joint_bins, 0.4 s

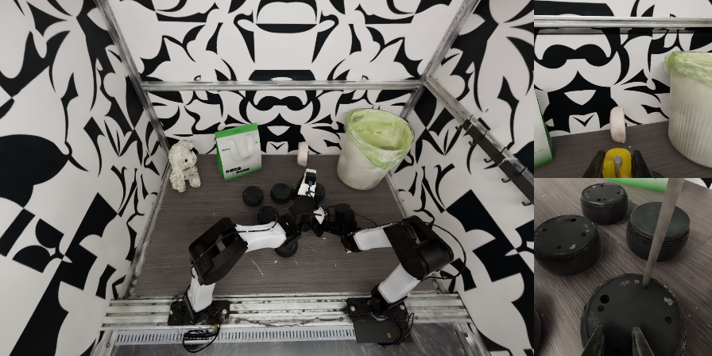R joints 21 97 28 37 -26 -15, 331 -93 56, 55 69 -48, 78 -62 -1, 22. L joints -57 109 68 48 -46 6, 378 -70 271, 97 -21 7, -21 -98 -2, 22. Camera -129 98 898, 63 -3 -78, -2 -100 2

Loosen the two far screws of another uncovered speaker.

127 128 128 128 127 128 58 128 111 148 118 130 129 0
